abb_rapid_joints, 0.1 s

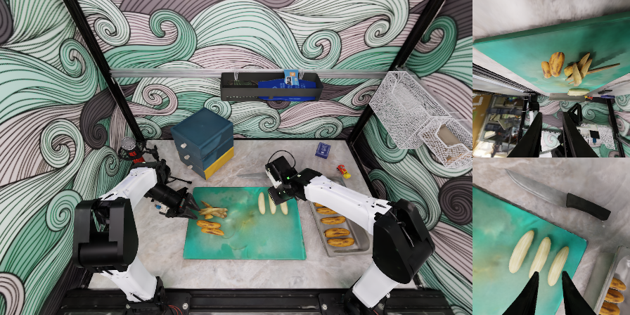R joints 33 102 73 -41 12 6, 353 -107 96, 41 3 -91, 40 -90 15, 34. L joints 3 100 69 -73 42 -73, 264 206 114, -14 -67 -73, 99 -17 -4, 28. Camera -58 58 799, 65 0 -76, 0 -100 0
T_ROB_R: MoveAbsJ [33.5,101.6,73.3,-40.8,11.8,6.0], vmax, fine, tool0;
T_ROB_R: g_MoveTo 34.5;
T_ROB_L: MoveAbsJ [3.1,99.9,69.0,-73.0,41.8,-73.2], vmax, fine, tool0;
T_ROB_L: g_MoveTo 28.4;

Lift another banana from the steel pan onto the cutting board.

T_ROB_R: MoveAbsJ [24.2,95.6,68.7,-38.9,-2.4,-18.3], vmax, fine, tool0;
T_ROB_R: g_MoveTo 33.6;
T_ROB_L: MoveAbsJ [3.1,98.5,69.5,-73.3,41.8,-72.5], vmax, fine, tool0;
T_ROB_L: g_MoveTo 28.7;
